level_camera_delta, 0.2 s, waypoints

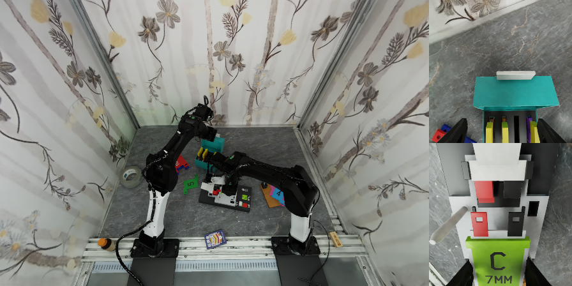R 74 813 367, -1 100 -1, 20 1 98, 54. L -39 716 636, 23 86 46, 92 -4 -39, 78. Camera 908, 0 78 63, 100 0 0

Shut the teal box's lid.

R500500500500501500494 L527485531513499495501
